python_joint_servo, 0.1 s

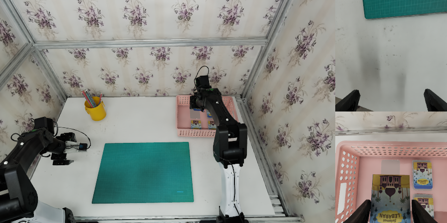R joints 6 129 117 -46 5 8, 562 -249 129, 54 -2 -84, -4 -100 -1, 56. L joints 17 89 61 -47 13 108, 315 366 91, 31 -13 -94, -95 1 -32, 87. Camera -115 -77 881, 64 0 -76, -1 -100 0
right.servo_j([0.101, 2.260, 2.046, -0.805, 0.083, 0.138])
right.gripper.move(0.056)
left.servo_j([0.303, 1.548, 1.067, -0.823, 0.222, 1.887])
left.gripper.move(0.087)

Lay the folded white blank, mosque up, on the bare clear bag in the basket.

right.servo_j([0.100, 2.265, 2.059, -0.779, 0.090, 0.143])
right.gripper.move(0.052)
